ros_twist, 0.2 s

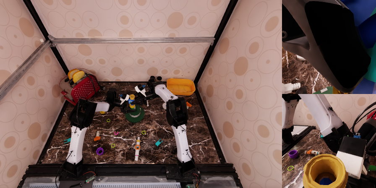R 388 -2 188, -29 95 -12, 95 29 -8, 31. L 398 -15 108, -21 -98 -5, -98 21 -3, 67. Camera -131 -52 878, 64 -1 -77, -1 -100 1

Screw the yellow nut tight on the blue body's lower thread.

right_twist: {linear: {x: 0.063, y: 0.021, z: 0.033}, angular: {x: 0.08, y: -0.18, z: -0.37}}
right_gripper: {position: 0.020}
left_twist: {linear: {x: 0.025, y: -0.010, z: 0.022}, angular: {x: -0.05, y: -0.05, z: 0.37}}
left_gripper: {position: 0.068}
